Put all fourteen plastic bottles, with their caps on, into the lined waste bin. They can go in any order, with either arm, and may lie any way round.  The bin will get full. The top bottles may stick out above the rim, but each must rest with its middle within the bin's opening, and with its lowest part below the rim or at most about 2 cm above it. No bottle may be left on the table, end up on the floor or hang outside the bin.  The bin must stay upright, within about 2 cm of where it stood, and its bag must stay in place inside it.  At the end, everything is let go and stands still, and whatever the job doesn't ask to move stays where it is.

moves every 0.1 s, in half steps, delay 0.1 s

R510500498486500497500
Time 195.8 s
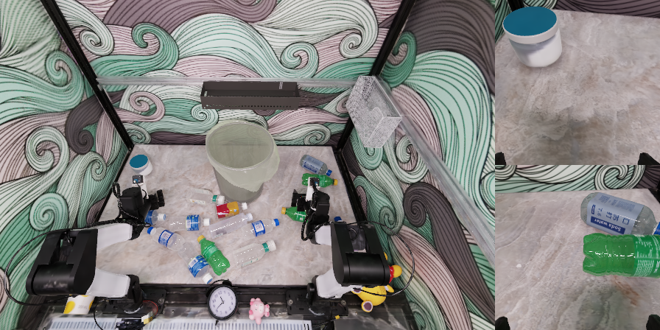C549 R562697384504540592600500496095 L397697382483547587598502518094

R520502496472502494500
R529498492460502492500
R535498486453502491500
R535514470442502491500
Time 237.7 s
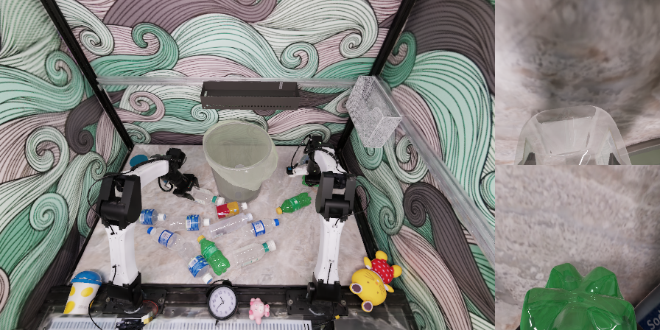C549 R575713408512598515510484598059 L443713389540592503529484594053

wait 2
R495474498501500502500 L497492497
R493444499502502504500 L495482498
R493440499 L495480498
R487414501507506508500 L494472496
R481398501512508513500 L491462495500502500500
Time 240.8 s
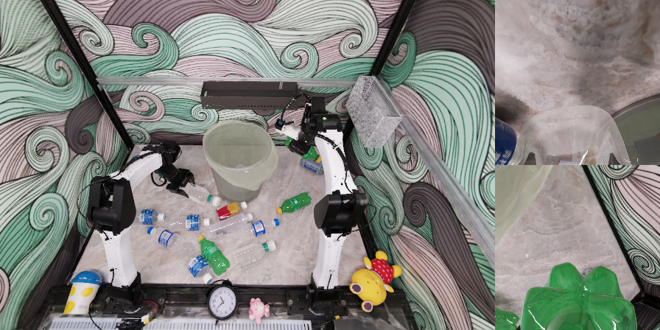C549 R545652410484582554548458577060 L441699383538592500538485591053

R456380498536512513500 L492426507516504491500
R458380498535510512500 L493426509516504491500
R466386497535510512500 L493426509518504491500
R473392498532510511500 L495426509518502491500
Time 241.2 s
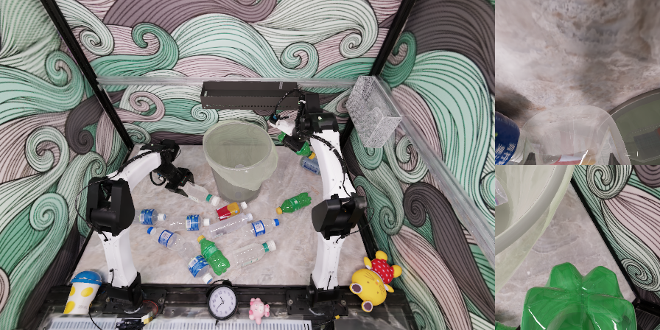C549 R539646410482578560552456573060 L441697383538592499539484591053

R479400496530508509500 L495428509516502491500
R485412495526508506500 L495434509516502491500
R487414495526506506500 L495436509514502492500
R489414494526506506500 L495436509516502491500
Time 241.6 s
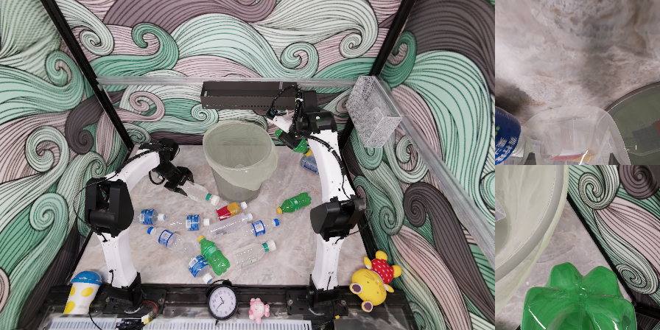C549 R536642410481575564555454570060 L440695383539592500540483590053

R486412493526506506500 L495434509516502491500
R486410493526506506500 L495434509516502491500
R484412492526506506500 L495434509516502491500
R486412493526504506500 L496434510516500491500
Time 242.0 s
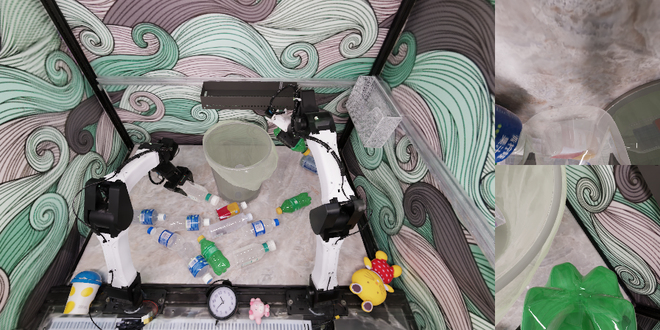C549 R534640410481573565557454568060 L440694382539592500540483590053

R491416493526504505500 L496436510516500491500
R495418493526504505500 L496436510516500491500
R497420493525504503500 L494438511516500491500
R497420493523504504500 L494440511514500492500
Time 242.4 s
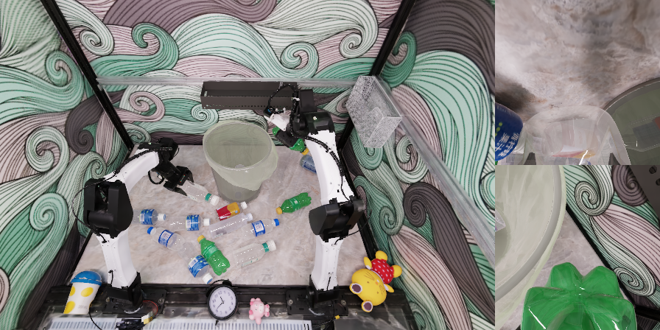C549 R533639410481572567557453567060 L440694382539592501541482590053

R496424491523502504500 L494440511514500492500
R496426491521502504500 L496448510515500494500
R497438493519502503500 L500466504509502496500
R498454496514502503500 L502488499
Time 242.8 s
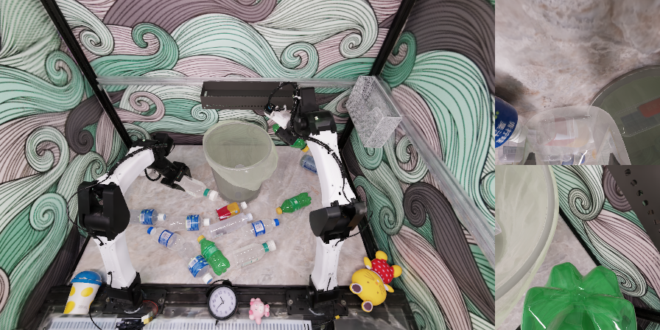C549 R533633410481569570558450564060 L440687384542591507539475589053

R500478500507502501500 L503504501
L501510502
R502508504 L501512502
R500508504 L501512502
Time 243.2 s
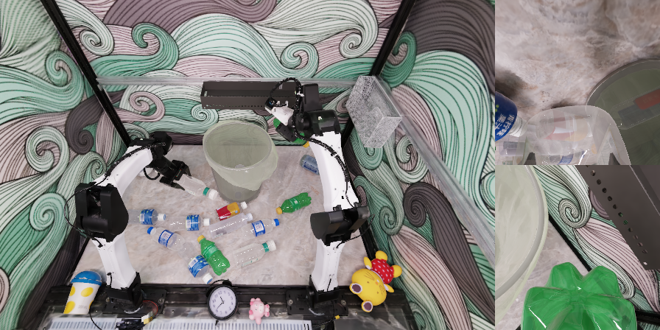C549 R533628409481564574559447561060 L440685383542590507540474588053

R500508504 L501510502
R500510504 L501510502
R500514504 L501510502
R500516504 L501510502
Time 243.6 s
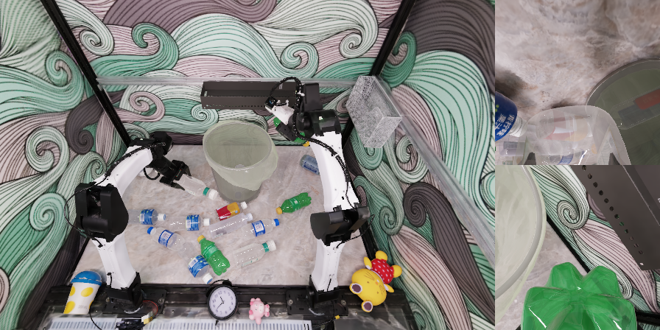C549 R533627409481563575559446560060 L440685383542590507540474588053

R500516504 L501508502
R499514503 L501504502
R500510500
R501504497
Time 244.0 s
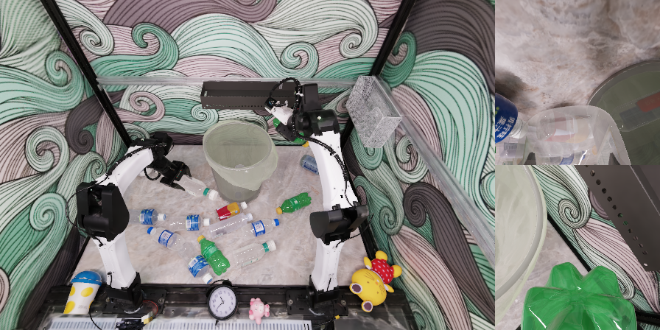C549 R533628410481564574559447561060 L440686383542590506540475588053

R501504497
R501504497
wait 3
R475478497507504506500
R452454498514506514500
R420424496527512524500
R406392497537516532500
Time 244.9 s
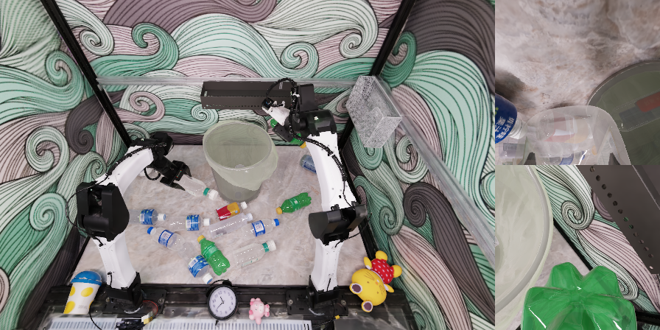C549 R528628409481564574561448560060 L440686384542590507540475588053

R408380501541520537500
R419372498543524541500
R427392506538528545500
R428426514528530547500
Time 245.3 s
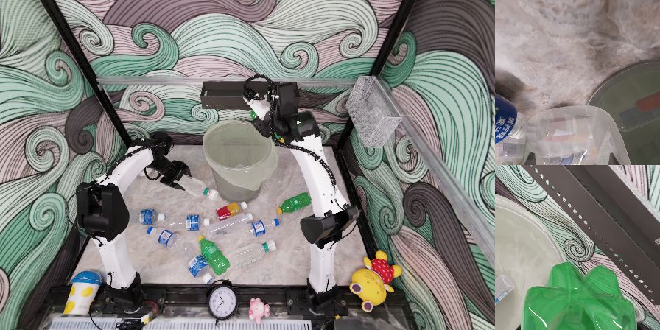C549 R509615408475548584572451549060 L440686384542590507540475588053

R438474523513534547500
R448512532501536545500
R468546537492536538500
R481558534487536531500
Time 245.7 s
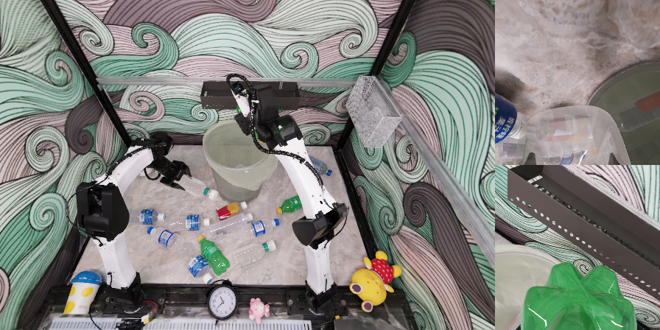C549 R499616409478543587584464539060 L440686384542590507540475588053

R492566529485534526500
R496574528481534523500
R498578522480530519500
R500586517476530516500
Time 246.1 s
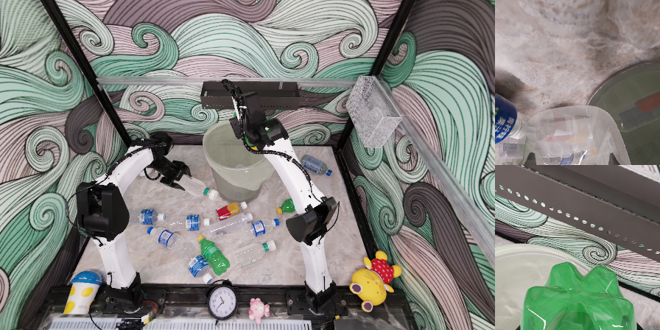C549 R497629414487551585594478528060 L440686384542590507540475588053

R503588514477528514500
R503584512477528514500
R502586510477528514500
R502592510477530512500
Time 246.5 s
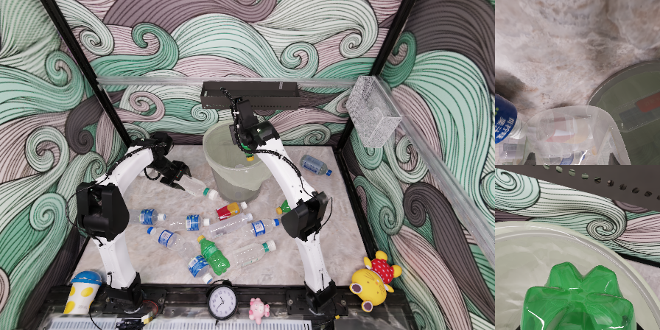C549 R497643416493562578597487519060 L440686384542590507540475588053

R501592508479528511500
R504586505480530508500
R506582500481530506500
R508586499479530502500
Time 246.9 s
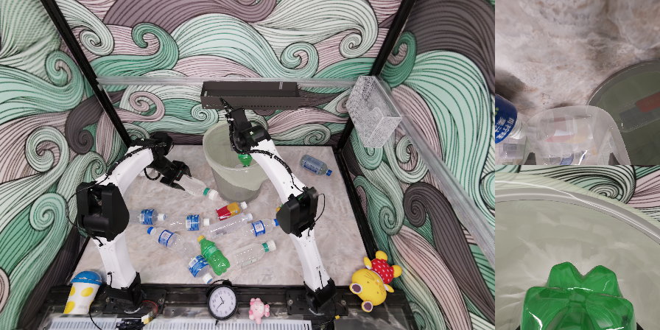C549 R497656416499570571599493509060 L440686384542590507540475588053

R514588492480530498500
R522586485480532493500
R528578480481530490500
R526556483485524491500
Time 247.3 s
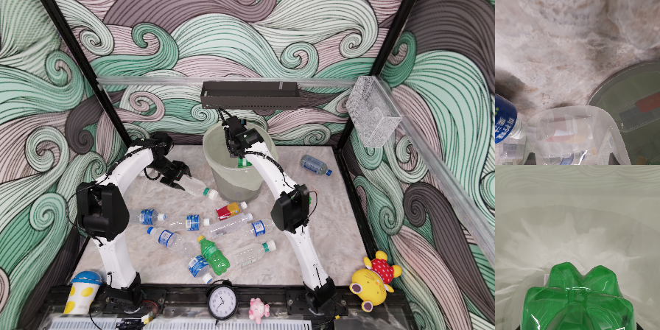C549 R498671415509579561600493495060 L440686384542590507540475588053

R523554486487518488500
R521552489488514486500
R518544491490512487500
R515536494493510488500
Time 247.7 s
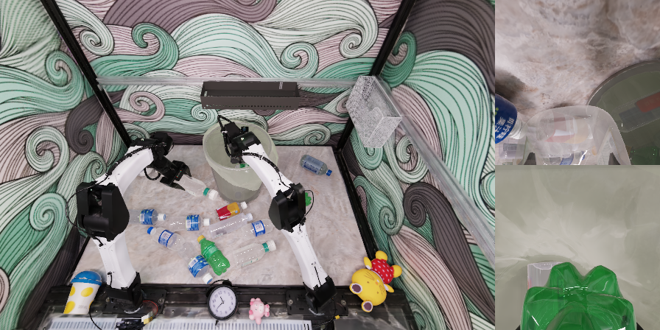C549 R500679413515582554599489489060 L440686384542590507540475588053

R513526495495508489500
R511518495496508491500
R511516495496506491500
R509516496496506491500
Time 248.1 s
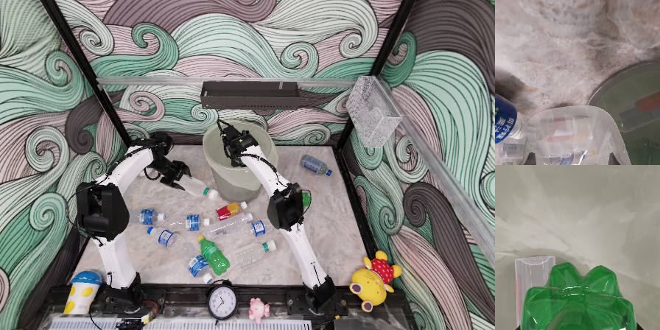C549 R501684412519584551598486487060 L440686384542590507540475588053

R511520495496506491500
R509514496499506492500
R509512496499504492514
R509512496499502492514
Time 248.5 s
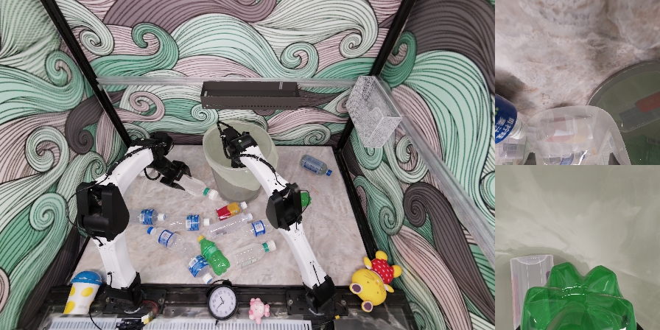C549 R502686412520585549598485485063 L440686384542590507540475588053

R509512496499502492510
R509510496501502491500
R506498500504502494500
R505494502504502494500
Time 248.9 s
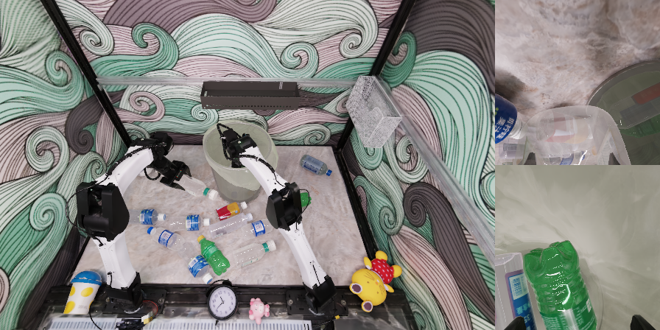C549 R502689411522586547597483486073 L440686384542590507540475588053

R503484503507502495500
R503480503507502497500
R503484503506502498500
R503486503
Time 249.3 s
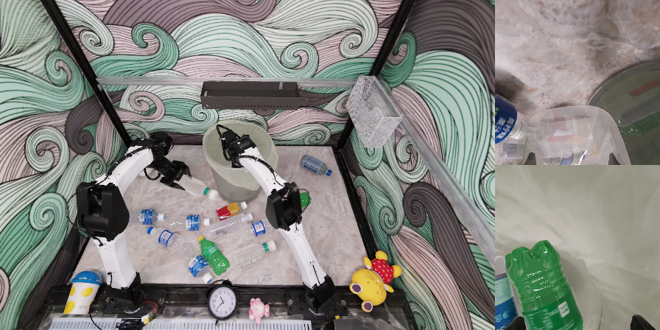C549 R503689412524585548597481485073 L440686384542590507540475588053

R503488501
R503488501
R500490500
R500490500
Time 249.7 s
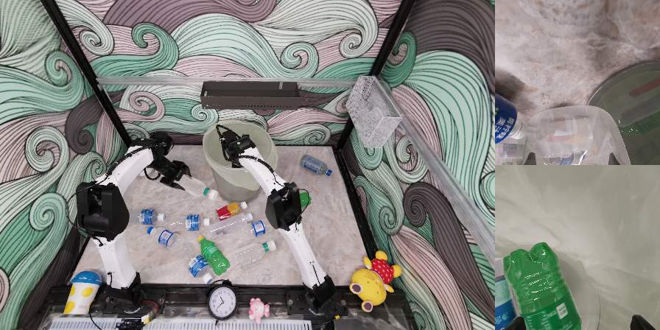C549 R503689412525584548597481484073 L440686384542590507540475588053

R500490500
R493462505507498508500
R487434510513496512500
R477396518524490522500
R470374521529484529500
R466362518533480534500
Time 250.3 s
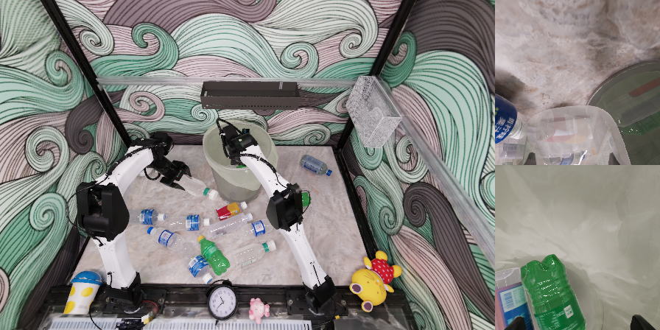C549 R501678414519581556598488484073 L440686384542590507540475588053

R463364521535478533500
R464372513536480531500
R463376504535484527500
R481380484531494524518
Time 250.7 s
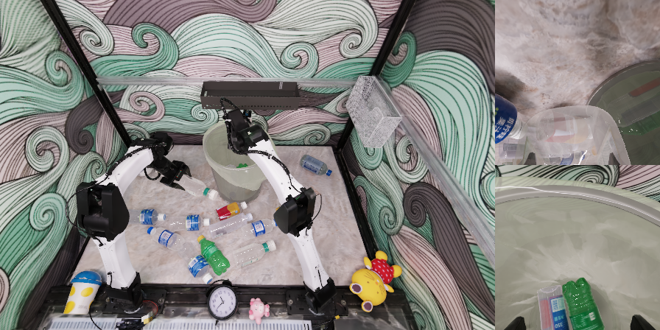C549 R497653415502569572599508490073 L440686384542590507540475588053

R497376471530502525518
R522392459521508524510
R546408455512514523500
R565450458501520519500
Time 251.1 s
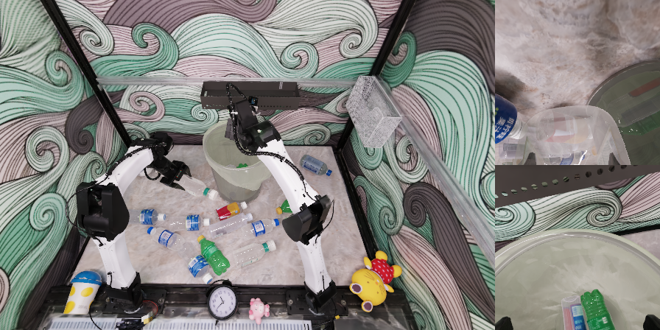C549 R500629407494556583597523491091 L440686384542590507540475588053

R573490462492522516500
R575520467483522511500
R579532470479522513500
R576538469477522514500
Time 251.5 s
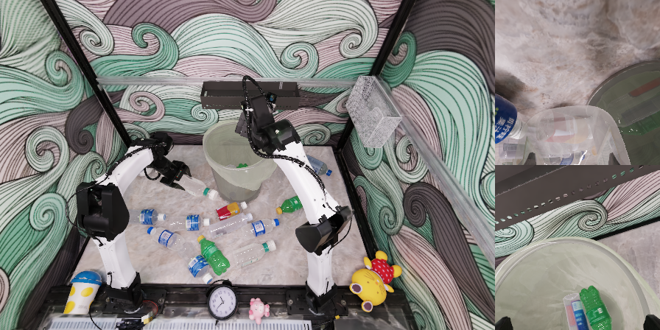C549 R509624401498556583594530482091 L440686384542590507540475588053

R572544464477522514500
R570546460476520516500
R568548459477520518500
R568558459475522519500
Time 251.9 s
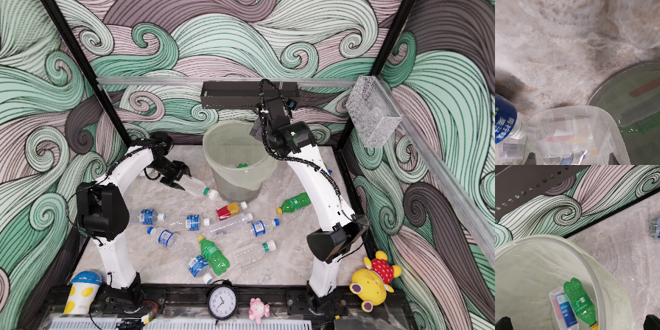C549 R522626394504562578588534468091 L440686384542590507540475588053

R564566461473522520500
R556568462473522520500
R550578464471522518500
R546584464471522518500
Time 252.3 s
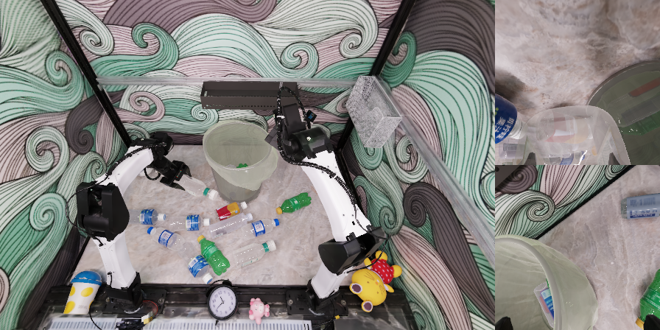C549 R535633386509571570579538451091 L440686384542590507540475588053

R542588466471520518500
R536594466470520517500
R530596468470520517500
R528598469470520517500
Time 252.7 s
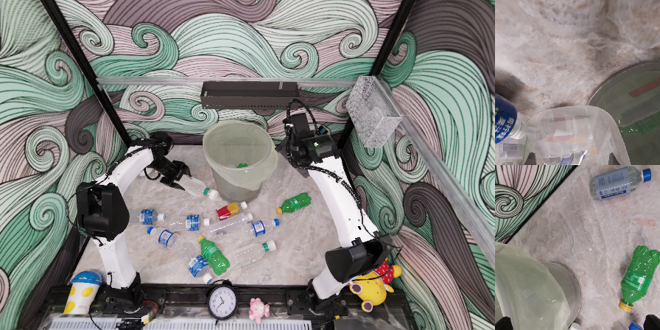C549 R542644380512579560569536438091 L440686384542590507540475588053

R525604470470520517500
R519606473469520515500
R514604475469520515500
R508602482471520514500
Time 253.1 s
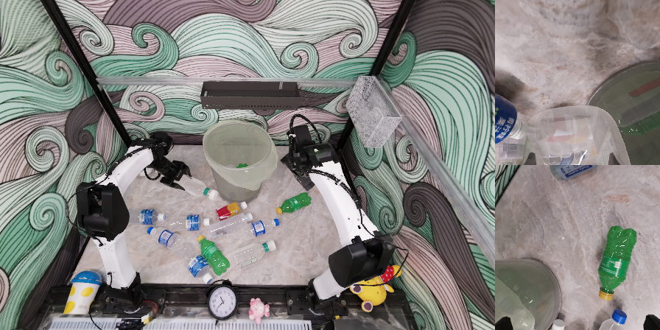C549 R547656375514587548561531427091 L440686384542590507540475588053

R507606484473520513500
R503606486473520513500
R501588491477514512500
R498578496480512510500
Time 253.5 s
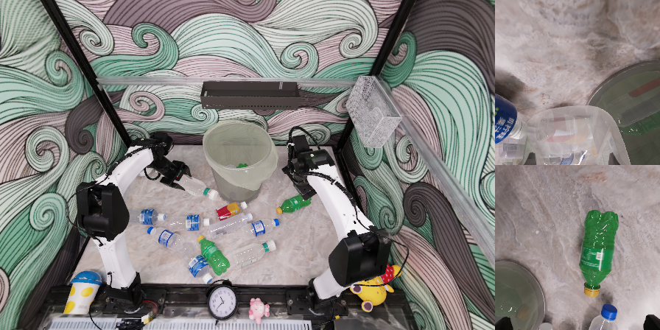C549 R548670371514592536551525418091 L440686384542590507540475588053

R497574497481512508500
R498576494479510506500
R498572494479510506500
R497566493481508506500
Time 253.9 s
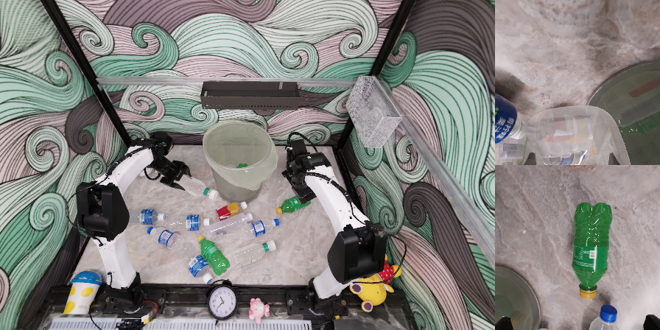C549 R548676371513594532547522414091 L440686384542590507540475588053

R499558492483506505500
R501556491483506505500
R501556491483504505500
R501558491482504503500
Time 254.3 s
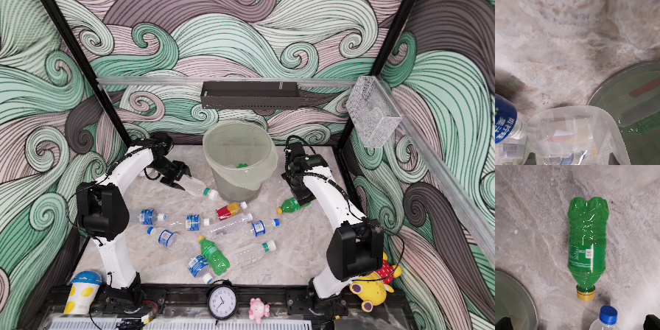C549 R548678371513595530544521413091 L440686384542590507540475588053

R500556489482504503500
R501550491484504502500
R501544491484502504500
R501540491486502503500
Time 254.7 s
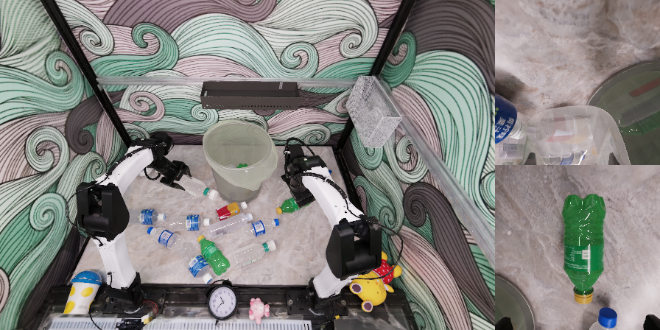C549 R548681370513595528543520412091 L440686384542590507540475588053

R501538491486500502500
R501538491486500502500
R501536491486500502500
R501532491486500502500
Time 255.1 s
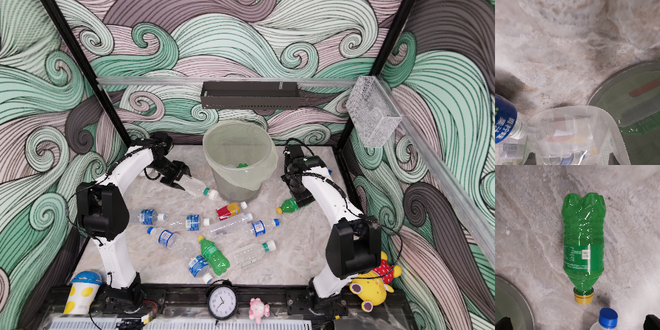C549 R548682370513596527542519411091 L440686384542590507540475588053

R501520493492500501500
R500508496
R500502496
hold
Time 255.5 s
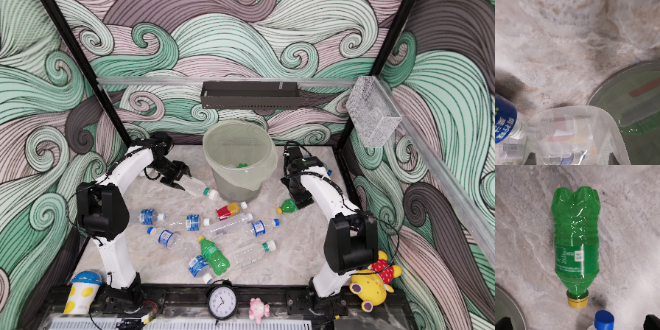C549 R548686370512597522542516411091 L440686384542590507540475588053

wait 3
R503504501 L498472494507506497500
R503510503 L495442487513512495500
R503512503 L496428484517514493500
R502512506 L497402482524516490500
R499512509 L500386478528516489500
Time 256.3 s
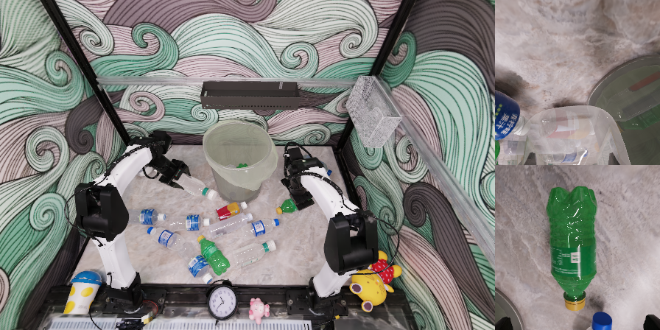C549 R548687369512597522541515410091 L439681383543590508544471585053

R500512511 L502378478531518485500
R500510511 L503404481525514488500
R500512511 L506408483524512486500
R501516508 L508406484524512486500
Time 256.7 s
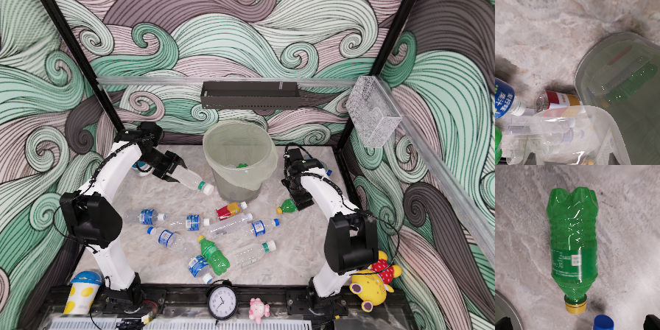C549 R548688370512597522541516410091 L439667382548586516547460578053

R501520508 L510392487528512484500
R501516508 L508404488527510487500
R500514511 L513400488529510486500
R500514511 L517400489531510485500
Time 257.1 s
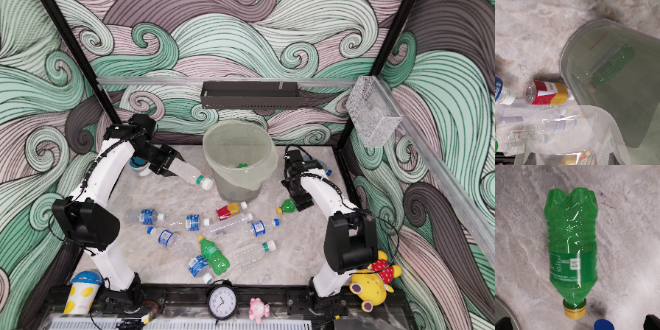C549 R549690370512597522541515410091 L440656381552582522548450572053

R499518509 L522390495534512484500
R499516509 L517408495529510486500
R499516509 L526406500531510487500
R500516511 L534406503533512486500
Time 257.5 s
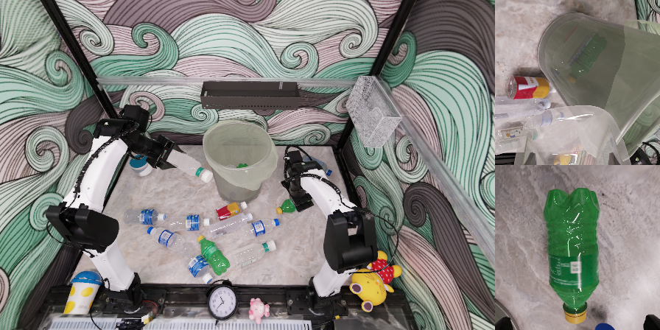C549 R549692371512597522541515410091 L442645383557576531547439564053

R502518510 L539398512538512487500
R502520510 L553402524542512487500
R500522511 L563414537540512488500
R500520511 L562434546537512489500
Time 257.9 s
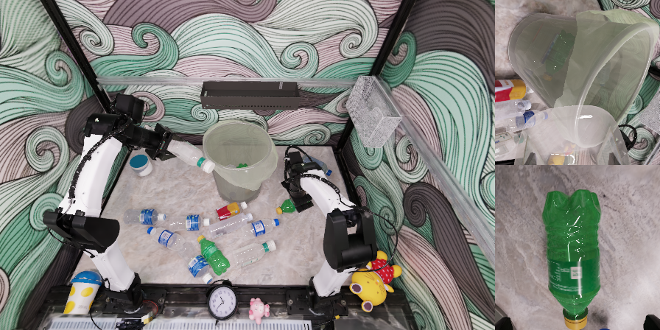C549 R549694371512597522541515410091 L446632385561569540547429552053

R500522511 L564446560538510493500
R501524513 L567456568540508497500
R501524513 L567458570540506499500
R501526513 L568464572545506503500
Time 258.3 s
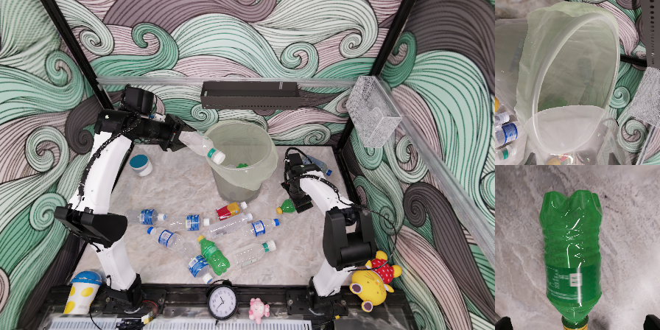C549 R550696371512597522541515410091 L456627392564561546548421538053

R501524513500496500500 L567470574546506507500
R501524513 L568482572549508514500
R501524513 L572488570551512518500
R501526513 L573500563551514525500
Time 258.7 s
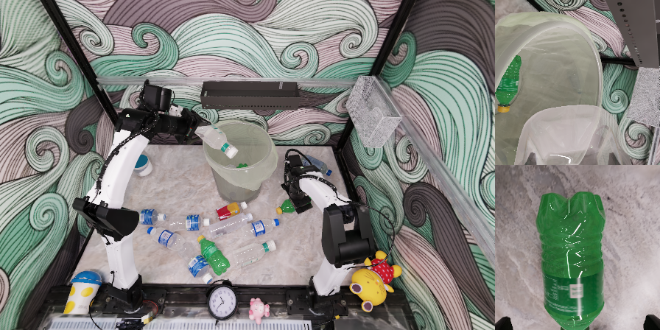C549 R550700372512597522541515410091 L467627400564557552554419523053

R501526513 L574502559552514526500
R501526513 L572510550551516529500
R501526513 L570512545550518532500
R501526513 L569518541548520532500
